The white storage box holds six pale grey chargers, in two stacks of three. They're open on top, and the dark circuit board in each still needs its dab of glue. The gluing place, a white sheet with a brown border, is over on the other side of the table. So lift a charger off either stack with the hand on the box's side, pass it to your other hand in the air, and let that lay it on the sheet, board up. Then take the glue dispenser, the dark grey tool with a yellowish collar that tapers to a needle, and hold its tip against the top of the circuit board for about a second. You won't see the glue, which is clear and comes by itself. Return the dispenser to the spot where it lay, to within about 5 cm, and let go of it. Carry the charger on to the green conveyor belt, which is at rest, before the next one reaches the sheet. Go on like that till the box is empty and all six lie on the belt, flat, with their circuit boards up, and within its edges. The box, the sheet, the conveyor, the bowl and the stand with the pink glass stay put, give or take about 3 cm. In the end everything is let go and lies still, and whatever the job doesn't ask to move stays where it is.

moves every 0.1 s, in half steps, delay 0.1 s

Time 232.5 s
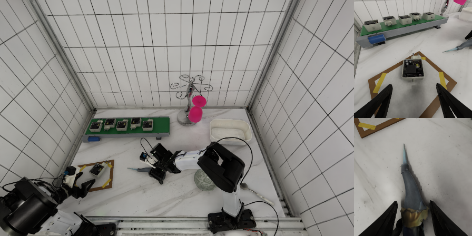C548 R461709347445582518534502594056 L381702334540546579590499455086

R502504501499502498481
R502504501499500498481
R502490501499500498481
R502476499
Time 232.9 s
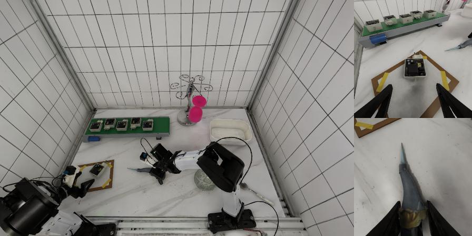C548 R461710347445582519535502594050 L380702334538548579590501456086

R496436499
R491394498
R453366494499500496490
R413344490502500499490
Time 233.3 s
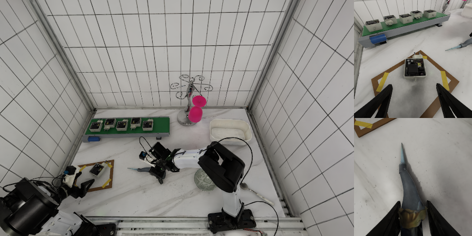C548 R461706347450585517536502593050 L380702334538548579590501456086

R372358485502498499490
R359398478497500495490
R379460474491502484490
R402494475490506480490
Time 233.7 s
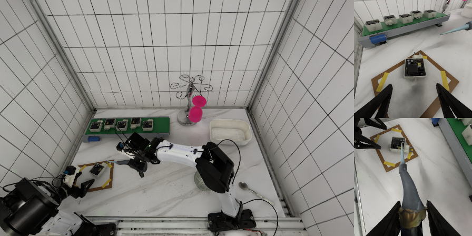C548 R437685345447583518533501595050 L380702334538548579590501456086

R428498480493506481490
R441486487495506489490
R459474494498504494490
R473468499
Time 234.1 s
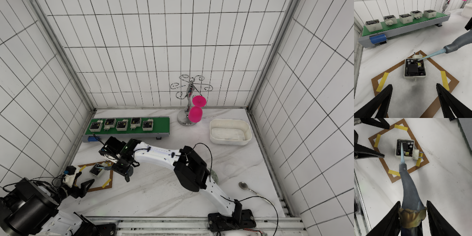C548 R423690342455588514534502594050 L380702334538548579590501456086

R489466499
R496468499
R498466499
R494464500502500506490
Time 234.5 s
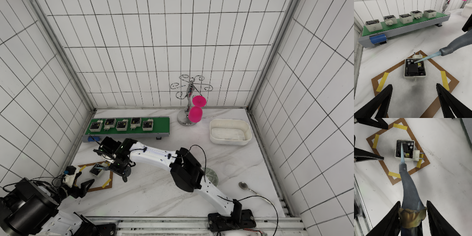C548 R421691342458590514535502594050 L380702334538548579590501456086

R490462501502500508490
R490462501504500507490
R490466501504498507490
R494476500
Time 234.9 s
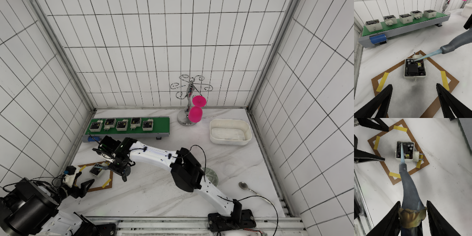C548 R421689342458589514535502593050 L380702334538548579590501456086

R498484499
R498486501
R500490500
R500492500
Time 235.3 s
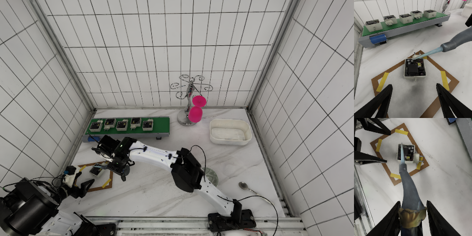C548 R421688342457589515535502594050 L380702334538548579590501456086

R500494500
R500494500
R500494500
R500494500
R500494500
R500494500
R500494500
R500494500
R500494500
R500494500
R500506500500500500490
R498518501499500496490
R498530501
R496540501498500492490
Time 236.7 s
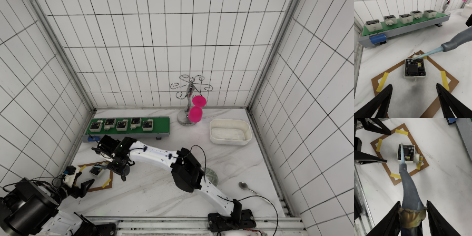C548 R421687342457589515535501594050 L380702334538548579590501456086

R496546501497500490490
R496552501497500490490
R496556501495500489490
R498562501495500489490
R500560500495500489490
R504558499497500488490
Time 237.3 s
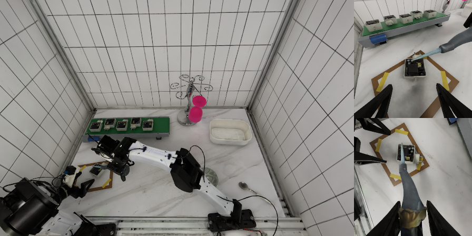C548 R420688342457589515535501594050 L380702334538548579590501456086

R503558497497500490490
R505560497497500490490
R505558497495502491490
R501546498498502492490
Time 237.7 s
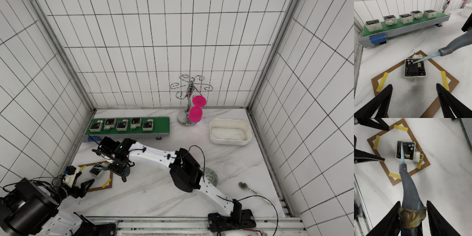C548 R421691342459590514535501594050 L380702334538548579590501456086

R498536501
R498534501498502494490
R500536500498502494490
R500534500498500494490
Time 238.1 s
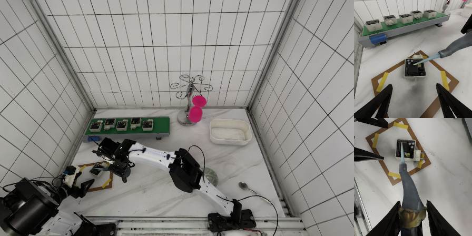C548 R421692342459590514535501594050 L380702334538548579590501456086

R500534500498500494490
R502530499497500495490
R504520499
R502504499
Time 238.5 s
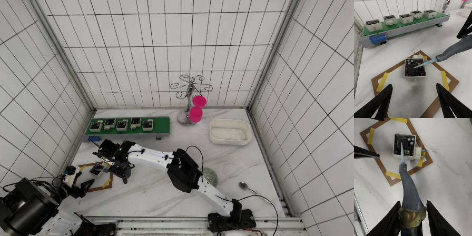C548 R420696342461591514535501594050 L380702334538548579590501456086

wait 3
R503500497
R505500497
R505500497
R505490497501500502490
R507478496501500504490
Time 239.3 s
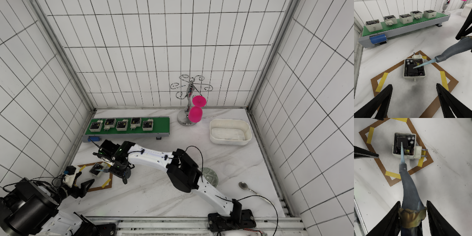C548 R420696342460591514535501594050 L380702334538548579590501456086

R513450494506500515490
R519418495509500525490
R563424504509500527490
R593430521510500528490
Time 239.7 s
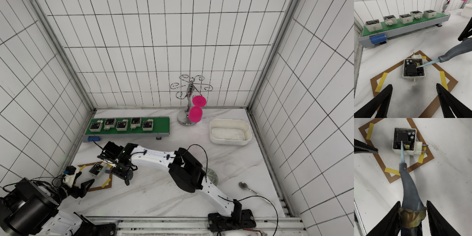C548 R424697340459590514534501594050 L380702334538548579590501456086

R615446535511498532490
R622458554513498534490
R615470558516496535490 L505498509494500502491
R604480549515492533490 L509496516489500505491
